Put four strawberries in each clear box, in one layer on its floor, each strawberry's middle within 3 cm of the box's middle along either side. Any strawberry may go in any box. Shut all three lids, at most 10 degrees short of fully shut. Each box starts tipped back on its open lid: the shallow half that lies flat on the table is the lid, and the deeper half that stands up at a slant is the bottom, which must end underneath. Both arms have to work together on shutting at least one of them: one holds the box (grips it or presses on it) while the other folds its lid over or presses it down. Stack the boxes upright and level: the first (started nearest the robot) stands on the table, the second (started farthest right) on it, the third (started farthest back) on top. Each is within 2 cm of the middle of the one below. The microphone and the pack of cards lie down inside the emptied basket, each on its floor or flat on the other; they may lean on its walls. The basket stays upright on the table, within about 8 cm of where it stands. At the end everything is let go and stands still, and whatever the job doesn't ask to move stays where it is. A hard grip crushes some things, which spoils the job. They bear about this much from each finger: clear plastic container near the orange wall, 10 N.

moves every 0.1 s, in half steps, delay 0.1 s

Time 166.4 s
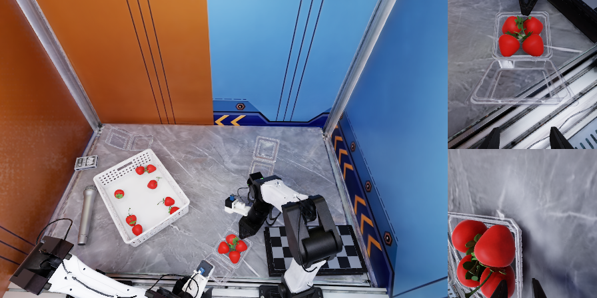C550 R517722332461587470550547572023 L487706290538574556583499444045

R490518503 L499538504499504506500
R493514505 L499534504499502506500
R495510505 L501528504499502506500
R497510505 L499528504499502506500
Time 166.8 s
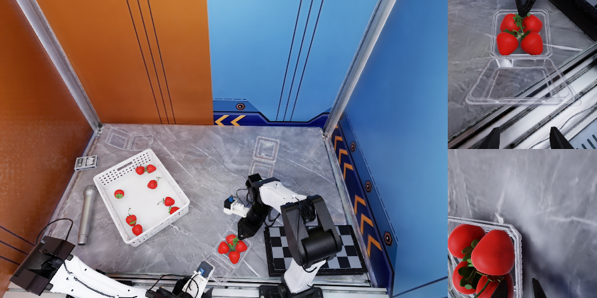C550 R516724331461587471550547573023 L487707290539573556583499444045

R496510503 L497528505499500508500
R498508502 L495528505499500508500
R498506500 L495526505499500508500
L496518501499502506500
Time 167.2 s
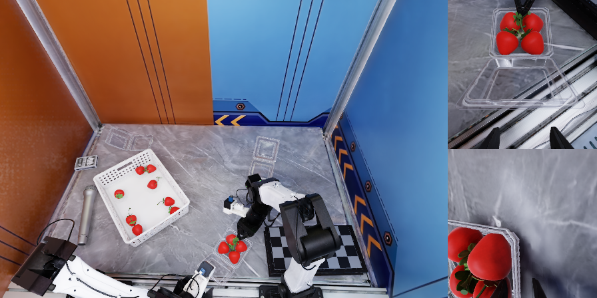C550 R515725332460587471551547572023 L487709291538574556583500444045

L500508500
hold
hold
hold
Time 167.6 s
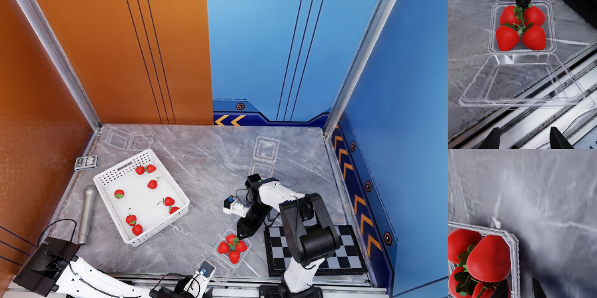C550 R515725332460587471551547572023 L487711291537575555582501443045

hold
R502500500500500500484
R502500500500500500484
R502500500500500500493
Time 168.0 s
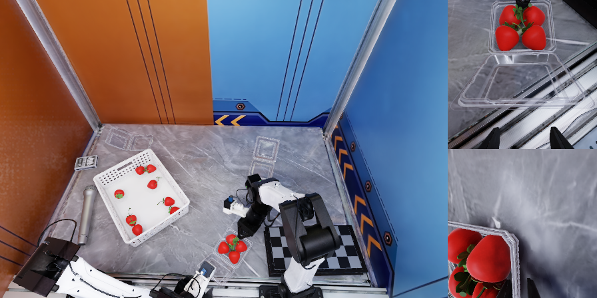C550 R515725332460587471551548572010 L487711291537575555582501443045

hold
hold
hold
L508500511
L515500522
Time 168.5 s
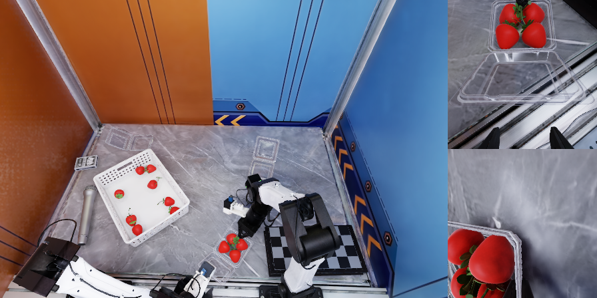C550 R515725332460587471551548572005 L487711291537575555582501443045

L522492529
L526484528
L530470522
L533460519497504494500
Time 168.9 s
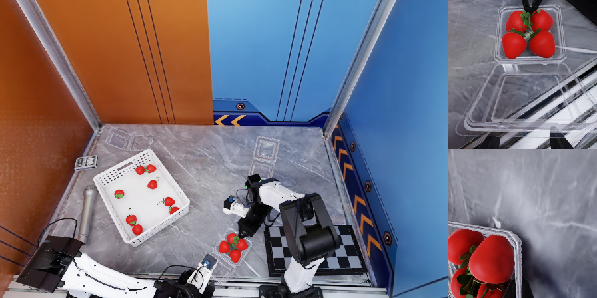C550 R515725332460587471551548572005 L488711297534575556583503444045

L536450527497504494500
L539446535
L548448550
L553456557
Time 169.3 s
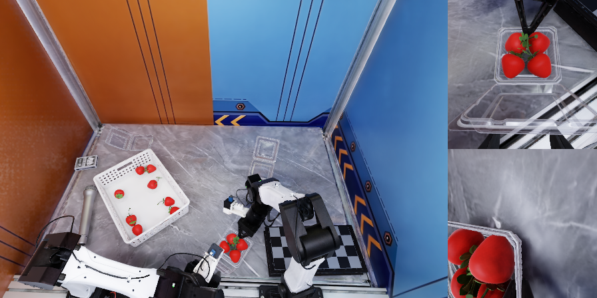C550 R515725332460587471551548572005 L493705302536575556583501445045

L543474544
L542492540500506502500
L543498532500508500500
L546496536499506496500
